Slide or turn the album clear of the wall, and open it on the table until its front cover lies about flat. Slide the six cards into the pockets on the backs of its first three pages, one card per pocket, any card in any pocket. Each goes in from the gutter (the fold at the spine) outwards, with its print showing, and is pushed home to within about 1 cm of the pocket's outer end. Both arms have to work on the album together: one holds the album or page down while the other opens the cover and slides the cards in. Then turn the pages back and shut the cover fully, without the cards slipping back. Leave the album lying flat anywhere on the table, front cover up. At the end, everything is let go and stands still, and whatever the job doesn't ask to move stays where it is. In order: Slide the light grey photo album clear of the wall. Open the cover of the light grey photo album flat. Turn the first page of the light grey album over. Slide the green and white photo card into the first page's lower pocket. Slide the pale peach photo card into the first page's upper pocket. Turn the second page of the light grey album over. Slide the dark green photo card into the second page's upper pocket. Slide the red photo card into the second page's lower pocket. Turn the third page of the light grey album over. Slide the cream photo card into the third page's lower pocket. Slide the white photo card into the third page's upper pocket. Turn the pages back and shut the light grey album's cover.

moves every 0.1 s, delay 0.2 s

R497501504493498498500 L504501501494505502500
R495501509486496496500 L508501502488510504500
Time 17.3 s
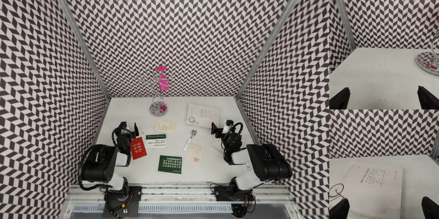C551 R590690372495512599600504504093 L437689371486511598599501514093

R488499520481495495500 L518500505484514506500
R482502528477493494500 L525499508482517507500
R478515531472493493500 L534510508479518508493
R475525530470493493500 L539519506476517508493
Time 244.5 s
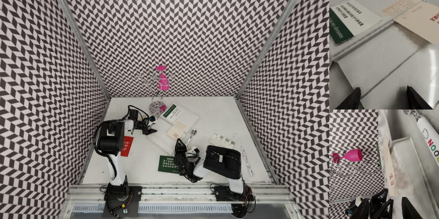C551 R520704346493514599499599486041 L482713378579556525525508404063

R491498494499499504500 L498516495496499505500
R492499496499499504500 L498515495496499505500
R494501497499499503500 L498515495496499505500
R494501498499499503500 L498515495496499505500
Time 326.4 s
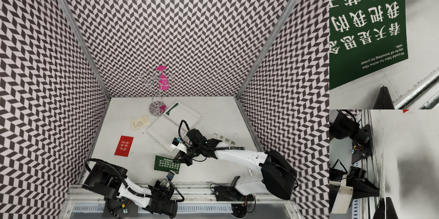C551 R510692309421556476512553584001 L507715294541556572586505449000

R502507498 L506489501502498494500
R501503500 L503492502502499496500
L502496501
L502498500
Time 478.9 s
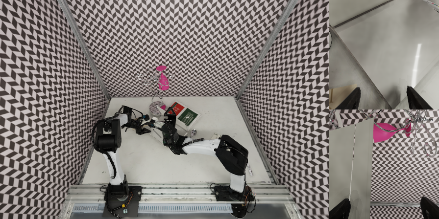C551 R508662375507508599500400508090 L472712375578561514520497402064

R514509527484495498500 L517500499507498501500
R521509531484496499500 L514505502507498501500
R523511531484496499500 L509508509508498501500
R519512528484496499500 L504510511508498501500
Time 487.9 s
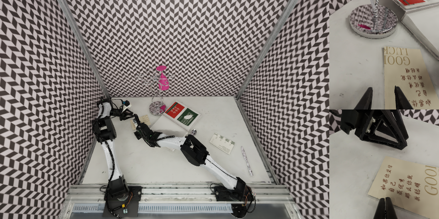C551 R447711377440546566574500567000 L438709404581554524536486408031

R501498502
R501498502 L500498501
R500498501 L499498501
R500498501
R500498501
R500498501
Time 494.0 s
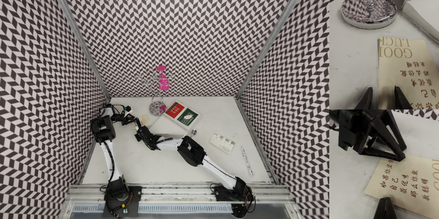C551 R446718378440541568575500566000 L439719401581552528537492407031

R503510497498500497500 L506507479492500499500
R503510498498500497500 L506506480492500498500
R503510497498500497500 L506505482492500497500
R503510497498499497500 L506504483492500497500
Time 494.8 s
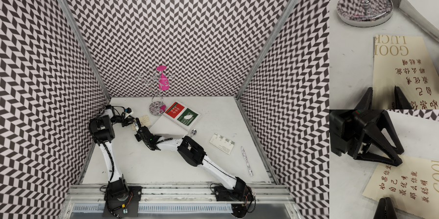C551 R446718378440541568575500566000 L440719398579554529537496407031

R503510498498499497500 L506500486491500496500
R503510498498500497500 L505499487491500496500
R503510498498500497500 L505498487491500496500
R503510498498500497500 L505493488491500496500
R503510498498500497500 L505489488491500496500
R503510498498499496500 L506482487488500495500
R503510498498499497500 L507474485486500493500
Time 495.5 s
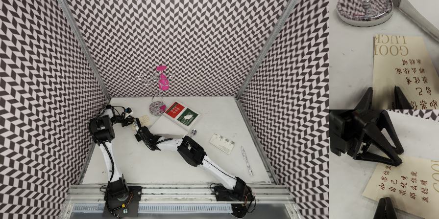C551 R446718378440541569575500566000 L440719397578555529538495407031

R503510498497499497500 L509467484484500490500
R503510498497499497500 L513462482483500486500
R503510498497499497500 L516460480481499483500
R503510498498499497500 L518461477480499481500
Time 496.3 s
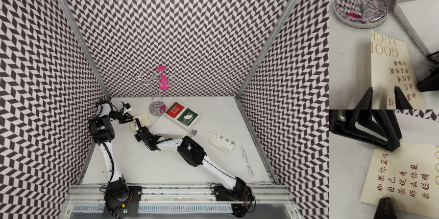C551 R446718378440541569575500566000 L438709394577561519538481409031

R504510500497499497500 L521471470484498484500
R504510500497499497500 L521471471485499485500
R504510500497499497500 L521474473485499485500
R504510501497499497500 L521476474485499485500
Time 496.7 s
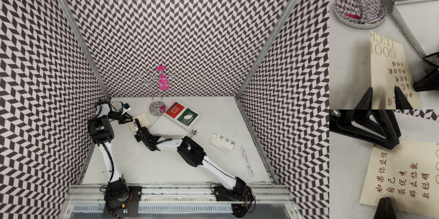C551 R445718377440541569575500566000 L438708393578560519539479410031

R505510501497499497500 L521477475485499485500
R505510501497499497500 L521477475485499485500
R505510501497499497500 L521477475485499485500
R505510501497499497500 L521477475485499485500
R505510501497499497500 L521477475485499485500
R505510501497499497500 L521477475485499485500
R505510501497499497500 L521477475485499485500
R505510501497499497500 L521477475485499485500
R505510501497499497500 L521477476485499485500
R505510501497499497500 L521478476485500485500
R505510501497499497500 L521478475485500485500
R505510501497499497500 L500500500500500500500
R505510501497499497500
R505510501497499497500
R505510501497499497500 L504493501501500496500
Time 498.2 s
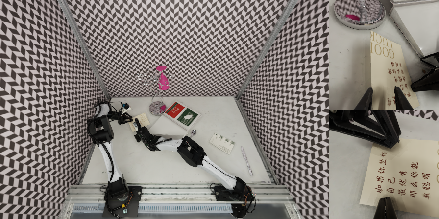C551 R445718377440541569575500566000 L437708392577561519539478411031

R505510501497499497500 L506489502502499494500
R505510501497499497500 L506489503502499494500
R505510501497499497500 L506489503502499494500
R505510501497499497500 L507485502501498492500
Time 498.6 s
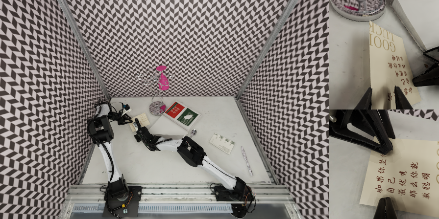C551 R445718377440541569575500566000 L436710391575564518539478411031

R505510501497499497500 L508482500500497491500
R505510501497499497500 L508478498499496490500
R505510501497499497500 L507476495497494490500
R505510501497499497500 L508473492496494490500
R505510501497500497500 L508470490496493490500
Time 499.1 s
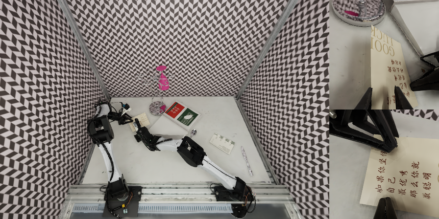C551 R445718377440541569575500566000 L438708391578559519540475412031

R505510502497500497500 L508470489496494491500
R505510502497500497500 L508471489496493490500
R505510502497500497500 L506474492497494491500
R505510501497500497500 L506475493498494492500
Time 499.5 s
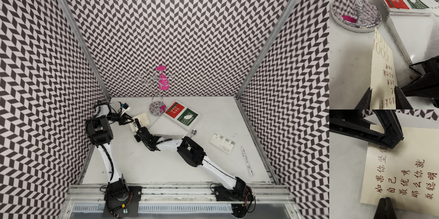C551 R445718377440541569575500566000 L441704388582554519542465416031

R505510502497500497500 L504480496500495494500
R505510502497500497500 L503484497500496494500
R505510502497500497500 L501488501502497496500
R505510502497500497500 L500491502504498498500
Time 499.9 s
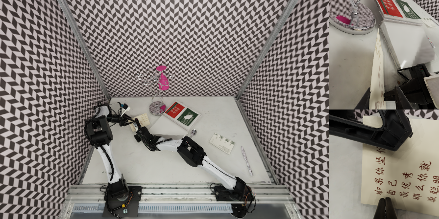C551 R445718377440541569575500566000 L443701384585549519543456421031

R505510502497500497500 L499492502504498499500
R505510502497500497500 L498491503505499500500
R505510502497500497500 L497488505506499500500
R505510502497500497500 L497487506507499500500
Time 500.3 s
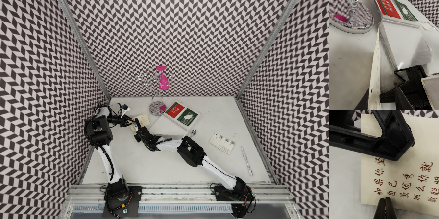C551 R445718377440541569575500566000 L444702383586547519543452424031

R505510502497500497500 L497487506506499500500
R505510502497500497500 L497487506506499500500
R505510502497500497500 L497488505506499501500
R505510502497500497500 L497490504505499501500
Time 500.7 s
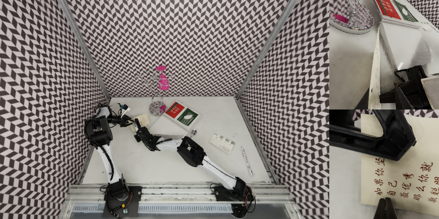C551 R445718377440541569575500566000 L444701383587546519543452423031

R505510502497500497500 L497493503504499501500
R505510502497500497500 L497499501
R505510502497500497500 L498503500
R505510502497500497500 L499504499
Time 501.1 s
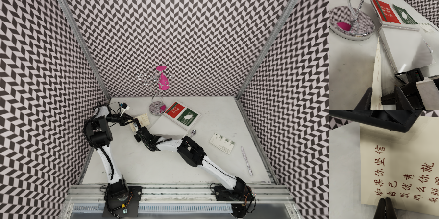C551 R445718377440541569575500566000 L444698385586546523543457421031

R505510502497500497500 L501504499
R505510502497500497500 L501504499
R505510502497500497500 L501503499
R505510502497500497500 L501503499
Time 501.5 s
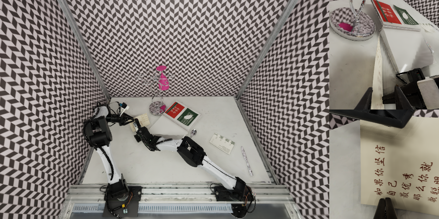C551 R445718377440541569575500566000 L443698385586546523544458421031

R505510502497500497500 L501503499
R505510502497500497500 L501503499
R505510502497499497500 L500502499
R505510502497500497500
R505510502497500497500
R505510502497500497500
R505510502497500497500
R505510502497500497500
R505510502497500497500
R505510502497500497500
R505510502497500497500 L501497504496501498500
R505510502497500497500 L501492508494502497500
R505510502497500497500 L501491507490502495500
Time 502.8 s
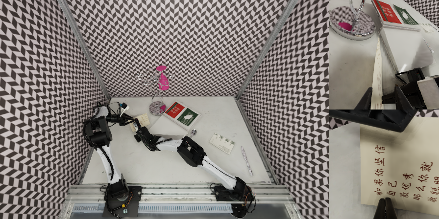C551 R445718377440541569575500566000 L443698385586545523544457421031

R505510502497500497500 L503493501487502493500
R505510502497500497500 L505497494487501493500
R505510502497500497500 L506499493489501493500
R505510502497500497500 L506501493493501495500
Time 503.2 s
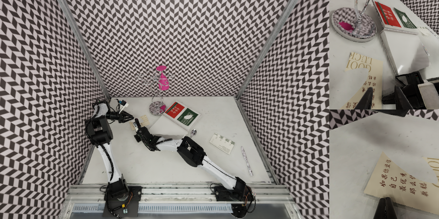C551 R445718377440541569575500566000 L442696388588544519542449425031

R505510502497500497500 L505502496496501497500
R505510502497500497500 L505503497499501498500
R505510502497500497500 L505505497501501499500
R505510502497500497500 L505505497
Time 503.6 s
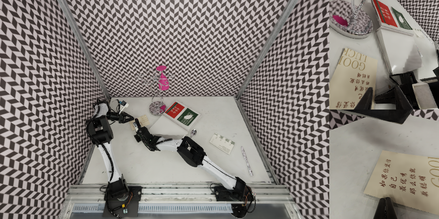C551 R445718377440541569575500566000 L443696386589543516540442429031

R505510502497500497500 L504503499
R505510502497500497500 L502498502504501500500
R505510502497500497500 L502497502504501500500
R505510502497500497500 L502497502503501500500
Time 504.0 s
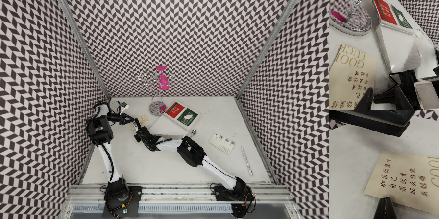C551 R445718377440541569575500566000 L444698385589542515540440430031

R505510502497500497500 L503497502503501500500
R505510502497500497500 L502497501503501500500
R505510502497500497500 L501497501
R505510502497500497500 L501497501
R505510502497500497500 L501497501
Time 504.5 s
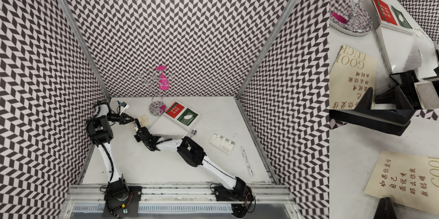C551 R445718377440541569575500566000 L444698385590542515539441429031

R505510502497500497500 L500498500
R505510502497500497500 L500498500
R505510502497500497500 L500498500
R505510502497500497500 L500498500
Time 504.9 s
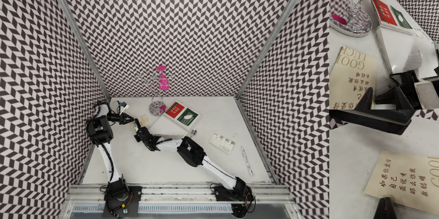C551 R445718377440541569575500566000 L444698385590542515539442428031

R505510502497500497500
R505510502497500497500 L500498500
R505510502497500497500
R505510502497500497500 L500498500
R505510502497500497500
R505510502497500497500 L496505508506500504500
R505510502497500497500 L492512517512501508500
R505510502497500497500 L488518524517502511500
R505510502497500497500 L485523527519503513500
R505510502497500497500 L484529529520503515500
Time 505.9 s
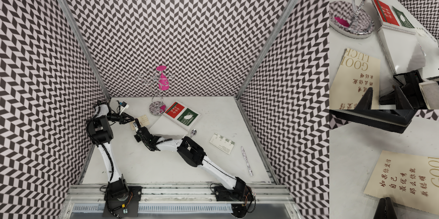C551 R445718377440541569575500566000 L443699387589543518540448425031

R505510502497500497500 L483535528519504516500
R505510502497500497500 L483542528518503516500
R505510502497500497500 L482545529518503516500
R505510502497500497500 L487546521512502512500
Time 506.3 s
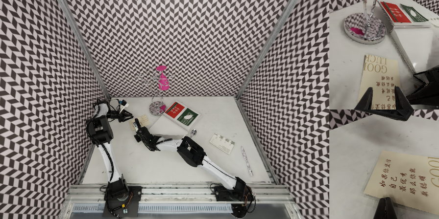C551 R445718377440541569575500566000 L439701395584548526543471415031

R505510502497500497500 L491546511506502509500
R505510502497500497500 L495543504501501506500
R505510502497500497500 L497542499498500504500
R505510502497500497500 L499541497497500503500
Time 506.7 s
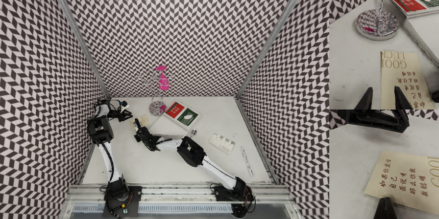C551 R445718377440541569575500566000 L436706401580552532544488411031

R505510502497500497500 L499540497496500502500
R505510502497500497500 L499537497496500502500
R505510502497500497500 L499536496496500502500
R505510502497500497500 L500534495495500502500
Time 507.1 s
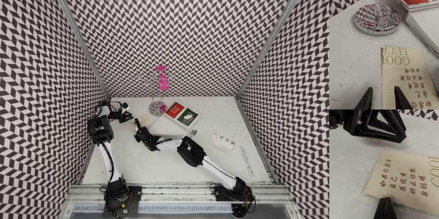C551 R445718377440541569575500566000 L436711401579552532543489411031

R505510502497500497500 L500533495495500502500
R505510502497500497500 L500531495495500502500
R505510502497500497500 L500531494495500501500
R505510502497500497500 L501530490495499501500
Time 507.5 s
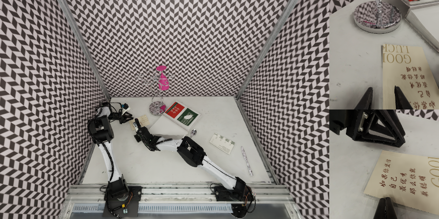C551 R445718377440541569575500566000 L436712401579552532543490410031

R505510502497500497500 L502529488495499501500
R505510502497499497500 L503526486495499501500
R505510502497500497500 L502517490498499502500
R505510502497500497500 L502510492
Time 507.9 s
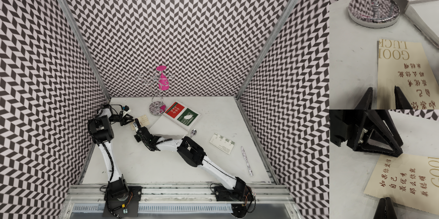C551 R445718377440541569575500566000 L437717398580552531543487411031

R505510502497500497500 L502509491499499503500
R505510502497500497500 L502508492498499503500
R505510502497500497500 L502507492497499503500
R505510502497500497500 L502506491496499503500
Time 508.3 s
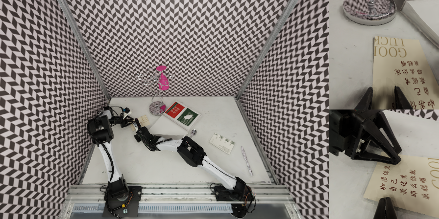C551 R445718377440541569575500566000 L438718396580552532543489410031

R505510502497500497500 L502505491496499502500
R505510502497500497500 L502505491495499501500
R505510502497500497500 L503505491494499501500
R505510502497500497500 L502506492494499501500
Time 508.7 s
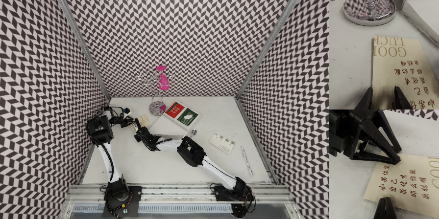C551 R445718377440541569575500566000 L438718396579552533543492410031

R505510502497500497500 L502505492494499501500
R505510502497500497500 L502504493494499501500
R505510502497500497500 L502502493494499501500
R505510502497500497500 L502499494494499501500
R505510502497500497500 L501496494493499501500
R505510502497500497500 L501493494493499500500
R505510502497500497500 L501492495492500500500
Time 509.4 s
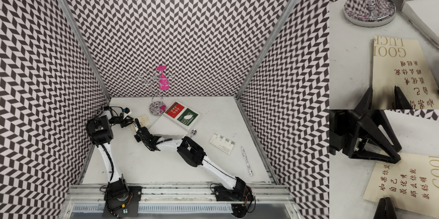C551 R445718377440541569575500566000 L438717396579552533543492410031

R505510502497500497500 L501491495492500500500
R505510502497500497500 L501491495492499499500
R505510502497499497500 L501497495493499500500
R505510502497500497500 L500501495495499501500
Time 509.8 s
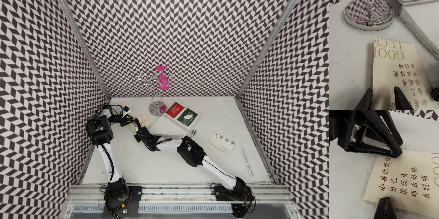C551 R445718377440541569575500566000 L438713396579553531543488410031

R505510502497500497500 L499501498496499501500
R505510502497500497500
R505510502497500497500
R505510502497500497500 L498502500
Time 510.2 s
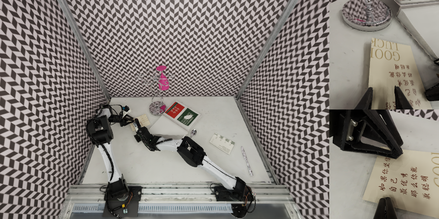C551 R445718377440541569575500566000 L439713394580553529543484411031

R505510502497500497500 L498502500
R505510502497500497500 L499502500
R505510502497500497500
R505510502497500497500
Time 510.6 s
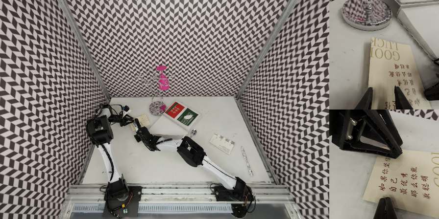C551 R445718377440541569575500566000 L438713394579553529543484411031

R505510502497500497500
R505510502497500497500
R505510502497500497500
R505510502497500497500 L499496502498499499509
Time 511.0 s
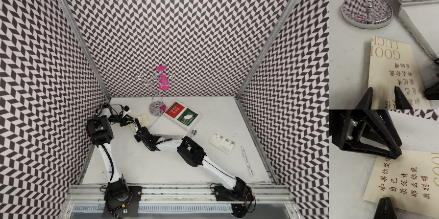C551 R445718377440541569575500566000 L438713394579554529544483412031

R505510502497500497500 L498492504496497498509
R505510502497500497500 L496494507492497496511
R505510502497500497500 L496501506489498494507
R505510502497500497500 L497512503487499493500
R505510502497500497500 L500528496485499492500
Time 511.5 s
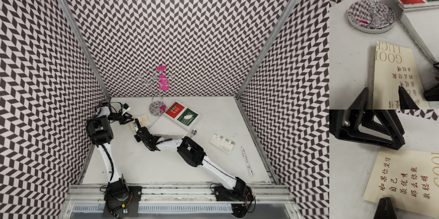C551 R445718377440541569575500566000 L437708397578554530545483412043

R505510502497500497500 L504535489485499492500
R505510502497500497500 L504531489489499494500
R505510502497500497500 L505523490493499495500
R505510502497500497500 L505521488494500496500
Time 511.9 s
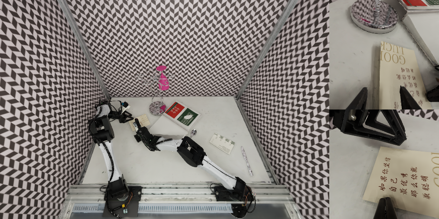C551 R445718377440541569575500566000 L437710399580554526545475414045

R505510502497500497500 L506519486495500496500
R505510502497500497500 L505514488497500497500
R505510502497500497500 L504510490499499497500
R505510502497500497500 L503504494
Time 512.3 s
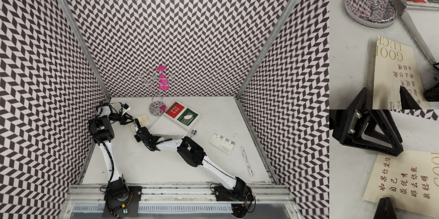C551 R445718377440541569575500566000 L438714396581554523545470416045

R505510502497500497500 L502493497501499498500
R505510502497500497500 L501485499501500498500
R505510502497500497500 L502480497499500497495
R505510502497500497500 L503477495497500496495
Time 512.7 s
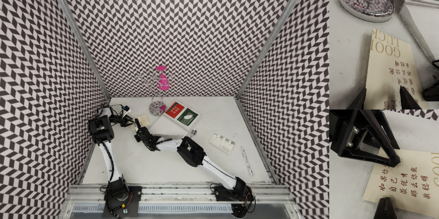C551 R445718377440541569575500566000 L439716394581554523545468417045

R505510502497500497500 L504474492496500495493
R505510502497500497500 L505472490494500494495
R505510502497500497500 L507473487494500494493
R505510502497500497500 L508474485493500493500
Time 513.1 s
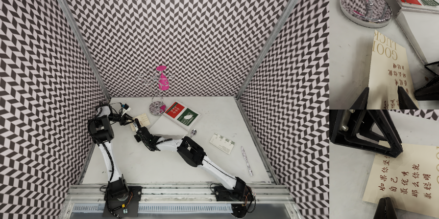C551 R445718377440541569575500566000 L439711393581554521545466417038

R505510502497500497500 L510476483493499493500
R505510502497500497500 L511478482492499492500
R505510502497500497500 L510483483492499493500
R505510502497500497500 L510489484492500493500
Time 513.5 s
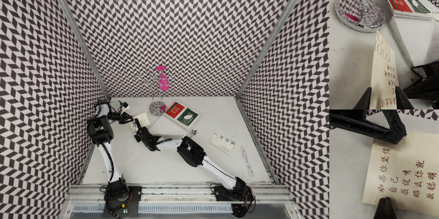C551 R445718377440541569575500566000 L440704390583553519544461419033

R505510502497500497500 L510494485492500493500
R505510502497500497500 L510497486493500493500
R505510502497500497500 L509498487494499493500
R505510502497500497500 L507498490496499494500
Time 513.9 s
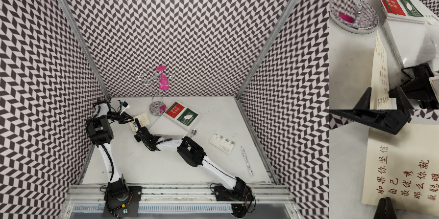C551 R445718377440541569575500566000 L441701387584552516543455421033

R505510502497500497500 L506496493497499495500
R505510502497500497500 L505495495498499495500
R505510502497500497500 L505496495498499495500
R505510502497500497500 L505496496498499495500
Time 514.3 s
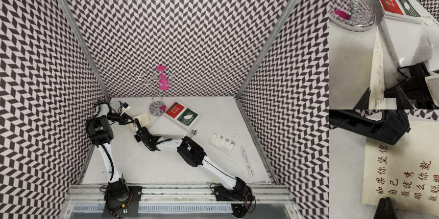C551 R445718377440541569575500566000 L442701385585551514542452423033

R505510502497500497500 L505496496498499495500
R505510502497500497500 L504497496499499496500
R505510502497500497500 L502498497
R505510502497500497500 L501498499
R505510502497500497500
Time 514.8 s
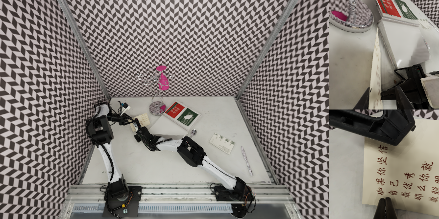C551 R445718377440541569575500566000 L443700384586549514541450424033

R505510502497500497500
R505510502497500497500
R505510502497500497500
R505510502497500497500 L498502503500501501480
